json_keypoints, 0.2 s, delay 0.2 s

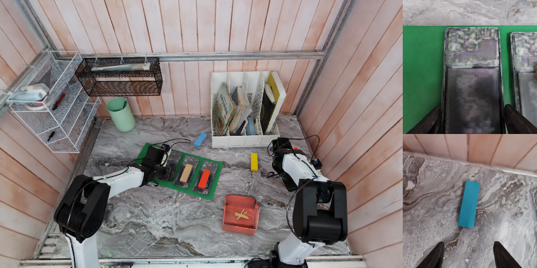R 284 -455 83, 0 -56 -83, -100 -6 4, 56. L 434 83 23, 52 -22 -82, -39 -92 0, 75. Camera -77 -55 889, 63 -4 -78, -9 -100 -2
{"right": {"points": [284.2, -387.5, 182.0, 321.8, -452.7, 81.1, 245.9, -457.2, 84.4]}, "left": {"points": [371.1, 110.2, 121.5, 414.8, 39.5, 22.7, 452.3, 127.2, 22.6]}}

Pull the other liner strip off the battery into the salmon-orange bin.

{"right": {"points": [302.2, -407.7, 175.6, 330.5, -488.5, 83.4, 255.2, -480.3, 84.3]}, "left": {"points": [370.3, 110.4, 118.4, 417.1, 48.2, 19.2, 447.6, 119.6, 19.1]}}
